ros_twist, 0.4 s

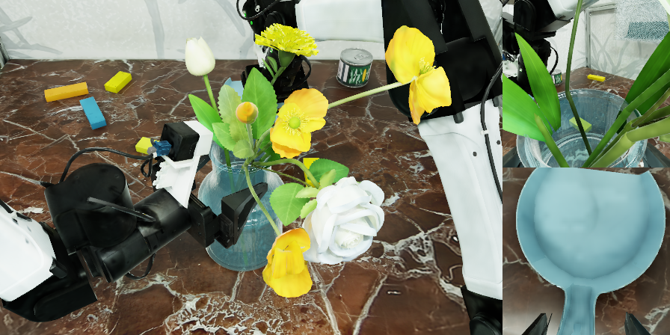R 496 -76 54, 42 9 -90, 20 -98 -1, 65. L 204 -2 165, 65 -76 0, -76 -65 -2, 91. Camera -187 -5 562, 71 -4 -71, -5 -100 0

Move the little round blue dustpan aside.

right_twist: {linear: {x: 0.001, y: -0.001, z: -0.018}, angular: {x: -0.01, y: 0.01, z: -0.02}}
right_gripper: {position: 0.065}
left_twist: {linear: {x: 0.009, y: -0.015, z: 0.004}, angular: {x: 0.00, y: 0.00, z: -0.04}}
left_gripper: {position: 0.091}
